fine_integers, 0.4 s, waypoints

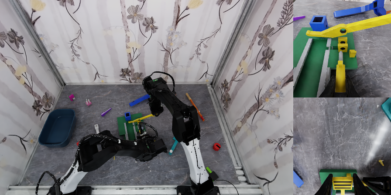R 410 -117 111, 3 -6 -100, -97 -22 -2, 31. L 307 -31 29, 84 20 -50, 23 -97 0, 14. Camera -128 -65 903, 64 0 -77, 0 -100 0
40991,-11730,11139,24345,-19394,981,3122,30743,-3096,2887,-26107,-3061,-15037,1437

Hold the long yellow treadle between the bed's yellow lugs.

40900,-11710,10708,24193,-19333,819,0,30576,-3388,2951,-26186,-2939,-15050,0
